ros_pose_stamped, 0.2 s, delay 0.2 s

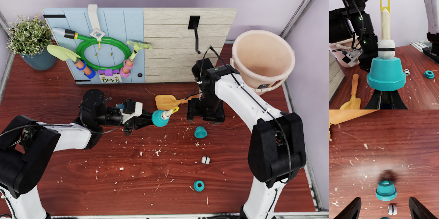R 339 -190 72, -8 -1 -100, -9 -100 2, 68. L 304 -22 158, -5 -100 -4, -99 6 -14, 11. Camera -7 -7 861, 44 -6 -90, -2 -100 5
right_pose: {position: {x: 0.3394, y: -0.1896, z: 0.0716}, orientation: {x: 0.998, y: -0.046, z: -0.040, w: 0.007}}
right_gripper: {position: 0.0680}
left_pose: {position: {x: 0.3043, y: -0.0222, z: 0.1580}, orientation: {x: 0.458, y: -0.558, z: 0.511, w: 0.467}}
left_gripper: {position: 0.0111}

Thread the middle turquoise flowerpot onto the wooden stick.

right_pose: {position: {x: 0.3194, y: -0.1904, z: 0.0813}, orientation: {x: 0.996, y: -0.039, z: -0.079, w: 0.002}}
right_gripper: {position: 0.0686}
left_pose: {position: {x: 0.3044, y: -0.0221, z: 0.1579}, orientation: {x: 0.458, y: -0.558, z: 0.512, w: 0.466}}
left_gripper: {position: 0.0000}
